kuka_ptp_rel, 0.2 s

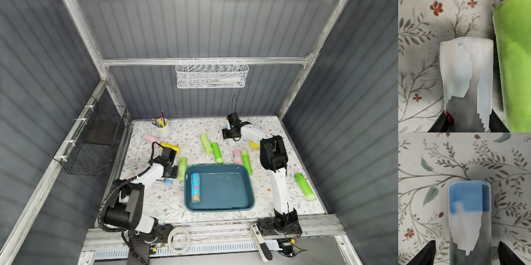R joints 16 137 110 -32 5 8, 560 -155 37, 50 6 -86, 12 -99 0, 71. L joints -17 86 44 -29 -3 -6, 296 226 43, 33 -5 -94, -16 -99 0, 33. Camera -124 90 908, 63 -4 -77, -6 -100 0

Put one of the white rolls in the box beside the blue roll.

R: PTP_REL {A1 -0.03, A2 -0.07, A3 0.01, A4 -0.10, A5 -0.01, A6 -0.01}
R: GRIP(69.8)
L: PTP_REL {A1 -1.03, A2 -2.59, A3 5.55, A4 -7.50, A5 -0.69, A6 -1.41}
L: GRIP(0.0)
